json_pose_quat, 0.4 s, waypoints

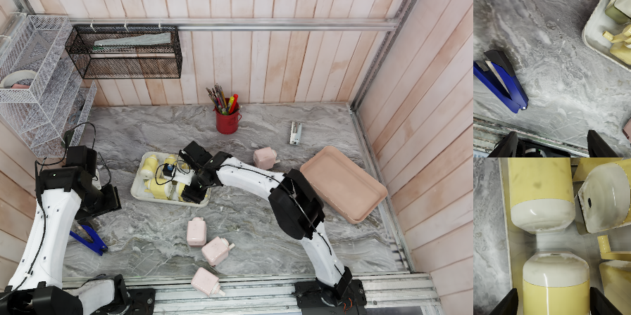R 324 115 59, 14 47 -87, 96 -28 0, 66. L 217 330 168, 17 6 -98, 34 -94 0, 66. Camera -125 -12 932, 55 -3 -83, -4 -100 1
{"right": {"position": [0.324, 0.115, 0.059], "rotation": [0.152, -0.775, -0.580, -0.201], "gripper": 0.066}, "left": {"position": [0.217, 0.330, 0.168], "rotation": [0.014, -0.981, -0.172, -0.090], "gripper": 0.066}}

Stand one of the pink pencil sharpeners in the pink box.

{"right": {"position": [0.281, 0.086, 0.147], "rotation": [0.143, -0.790, -0.561, -0.200], "gripper": 0.073}, "left": {"gripper": 0.067}}
